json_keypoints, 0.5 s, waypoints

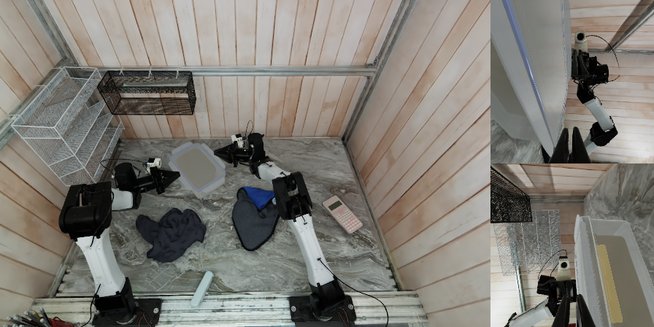R 571 48 108, 22 97 -9, -5 -8 -100, 5. L 454 203 112, 42 -90 -9, 5 -7 100, 6. Camera -122 -64 890, 63 -1 -78, -1 -100 0
{"right": {"points": [544.6, -68.3, 118.9, 571.1, 49.4, 120.6, 570.0, 47.3, 95.2]}, "left": {"points": [402.8, 311.1, 122.5, 454.5, 202.0, 124.4, 453.1, 203.9, 98.7]}}

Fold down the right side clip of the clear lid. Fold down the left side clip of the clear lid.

{"right": {"points": [547.2, -71.7, 119.8, 573.9, 46.0, 121.2, 572.7, 43.9, 96.3]}, "left": {"points": [402.9, 311.1, 122.6, 454.5, 202.0, 123.9, 453.2, 203.9, 99.4]}}
